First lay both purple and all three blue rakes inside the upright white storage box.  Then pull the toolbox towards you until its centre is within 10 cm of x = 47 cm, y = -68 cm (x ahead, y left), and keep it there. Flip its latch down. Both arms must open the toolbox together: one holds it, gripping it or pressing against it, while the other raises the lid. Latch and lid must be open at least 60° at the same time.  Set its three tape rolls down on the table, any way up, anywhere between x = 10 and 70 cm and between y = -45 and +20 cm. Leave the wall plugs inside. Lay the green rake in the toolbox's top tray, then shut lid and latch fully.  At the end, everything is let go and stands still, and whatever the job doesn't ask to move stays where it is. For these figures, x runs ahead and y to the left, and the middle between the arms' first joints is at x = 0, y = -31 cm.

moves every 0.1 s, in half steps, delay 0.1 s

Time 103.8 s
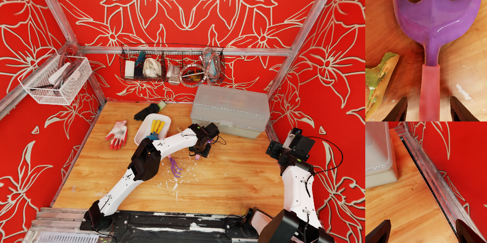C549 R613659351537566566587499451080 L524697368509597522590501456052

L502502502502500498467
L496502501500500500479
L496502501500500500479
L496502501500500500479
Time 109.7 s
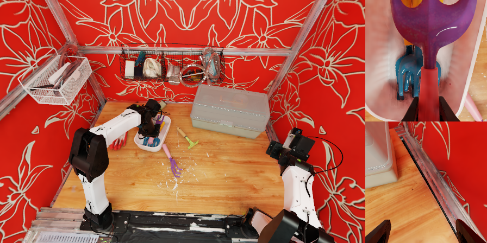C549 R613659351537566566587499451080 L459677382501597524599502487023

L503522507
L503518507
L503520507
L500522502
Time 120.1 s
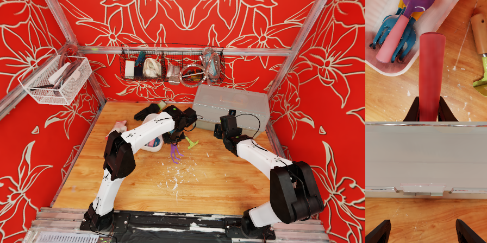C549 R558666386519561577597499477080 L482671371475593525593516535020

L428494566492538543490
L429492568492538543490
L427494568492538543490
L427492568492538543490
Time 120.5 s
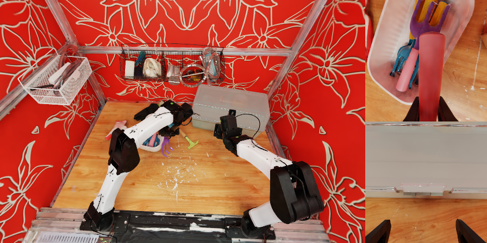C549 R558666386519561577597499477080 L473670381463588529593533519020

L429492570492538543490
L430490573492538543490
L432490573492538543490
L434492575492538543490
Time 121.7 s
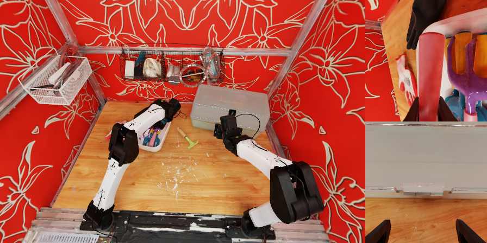C549 R558666386519561577597499477080 L453674404441570541568570479020

L495514515508500500490
L491518512506500499490
L490520508
L492516510
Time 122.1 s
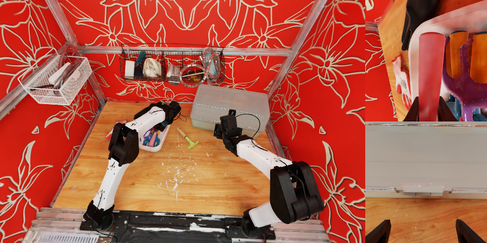C549 R558666386519561577597499477080 L453678404441570541568570478020

L492512510506500499490
L492508510506500499490
L492504510506498499514
L492496510506498499512
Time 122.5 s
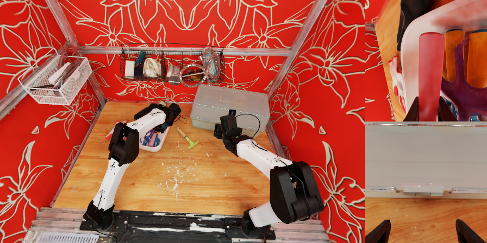C549 R558666386519561577597499477080 L453681404441570542568570478020

L492494510506498499511
L492496508
L492496508
L492496506
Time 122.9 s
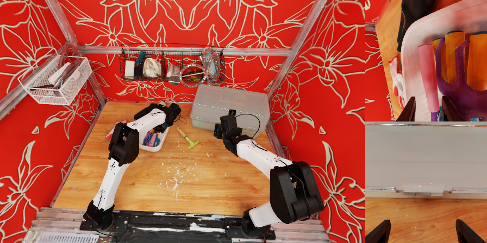C549 R558666386519561577597499477080 L453681405441569542568570479031

L491496504
L495494503
L498494500
L500492498
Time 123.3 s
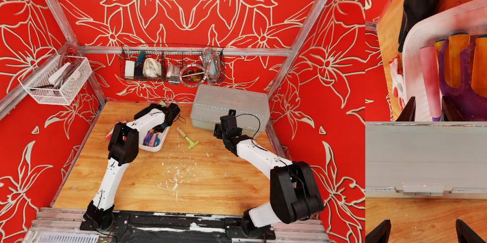C549 R558666386519561577597499477080 L452682406441569543568571481031

L500494498
L502492498
L502490500
L502490500
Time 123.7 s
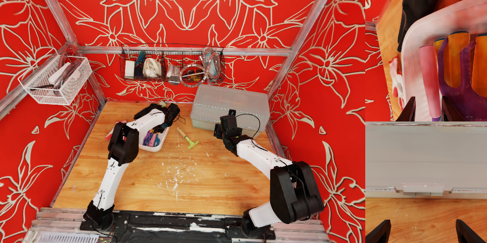C549 R558666386519561577597499477080 L451682405441569542568571480031

L502492500
L502496500
hold
hold
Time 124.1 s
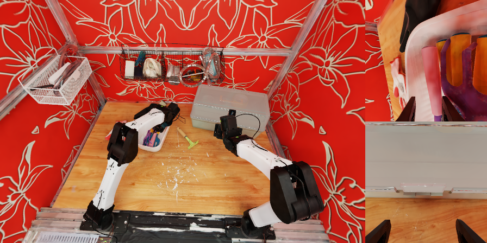C549 R558666386519561577597499477080 L451681405441568543568571481031

hold
R502506517498502500500
R505510532496502501500
R507514534
R508522530494502501500
R505524524492502500500
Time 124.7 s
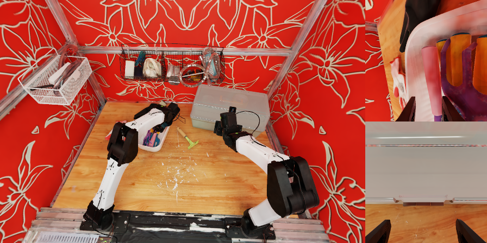C549 R559665390520561577597499475080 L451681405441568543568571481031

R501518523494500501500
R503516521
R504518517
R503518515
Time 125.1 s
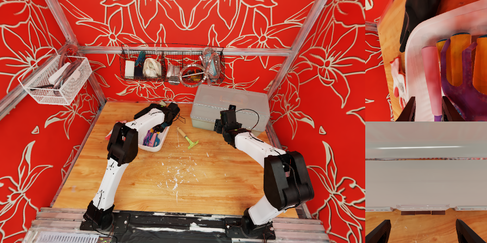C549 R559666394521562576597499474080 L451681405441568543568571481031

R502518517
R502516517
R502516517
R501516513
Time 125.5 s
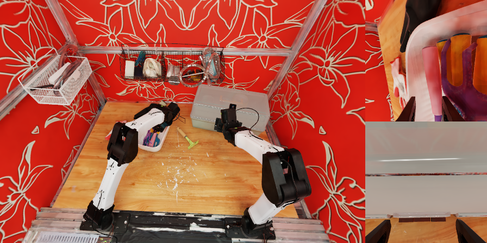C549 R560667396521562575597500474080 L452681406441568543568571481031

R498514508
R497512505
R497512505
R497512505
R497512503
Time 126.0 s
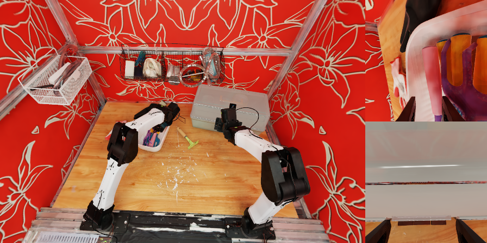C549 R560667397521563575597499474080 L452681406441568543568571481031

R499510504
R500506502
hold
hold
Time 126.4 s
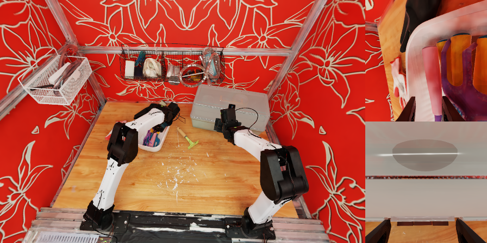C549 R560669397520564574597499475080 L452681406441568543568571481031

hold
R500498502500500500474
R500498502500500500474
R500498502502500500486
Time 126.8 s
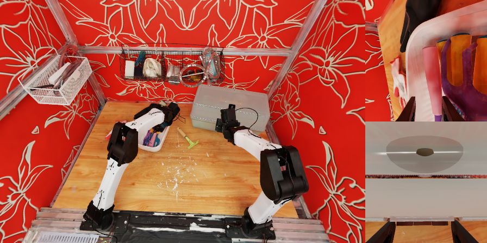C549 R560669397520564574597499475068 L452681406441568543568571481031

R500498502502500500487
R500498502502500500487
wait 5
R517498489500496500490 L517480496
R533498479500494500490 L535458491
R551498466500490500490 L531436491
R560498454500490500490 L524436483
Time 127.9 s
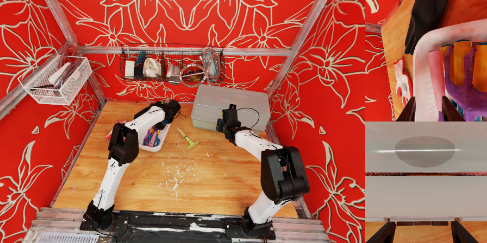C549 R562669397518563576597499478068 L454675407442568545569570483031

R563498447498490500490 L524458475493510496469
R566498445498492500490 L529476472492518488469
R566498445496494499490 L542498468493528478488
R568498445498496500490 L564486478504536464500
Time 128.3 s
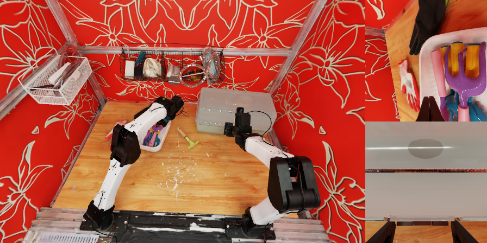C549 R570669391511562577599499486068 L458669404445570546569568478000

R566498445498496502490 L580476489512540454500
R566498445498496502490 L588474499516540448500
R566498445498498502490 L593482505516542448500
R564498445498498502490 L594490503515542450500
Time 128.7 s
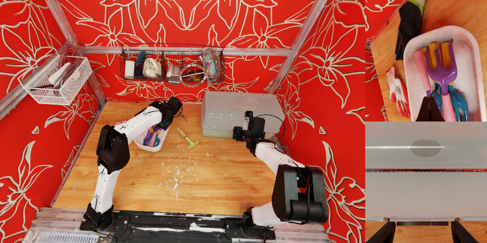C549 R579669385506562578600499493068 L465668400466577553575557466000

R562496442498498502490 L595492499515544450500
R560496442498498502490 L598484500516544448500
R555498437498498502490 L598476500516544446500
R550496433498498502490 L600470500518544447500
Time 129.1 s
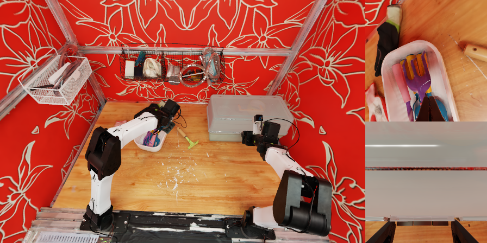C549 R588669379502562578600500497068 L475671398491580559578543454000

R537496426500500502490 L599470496518546447500
R526496420502500502490 L600468494518546447500
R515496415512502501490 L598466491518546447500
R506496411520502500490 L598462491519546445500
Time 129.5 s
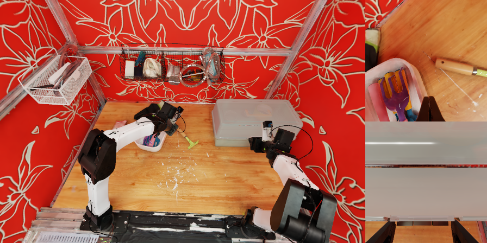C549 R595669370502561579600500498068 L485672396518578560576529441000

R500498416534502502490 L596458491519546445500
R496498425543498501490 L597456489519546445500
R495498450549496501490 L595452487521546445500
R493498468551496501490 L594452484521548445500
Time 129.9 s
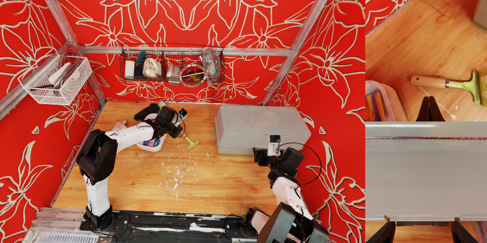C549 R597669357503546589600499497068 L496673394544570557568515429000

R491498484553498502490 L590456483521548445500
R492498490555498502490 L588462483518548447500
R494496492539500501490 L586474482516548448500
R493490494522500501490 L581486479513548450500
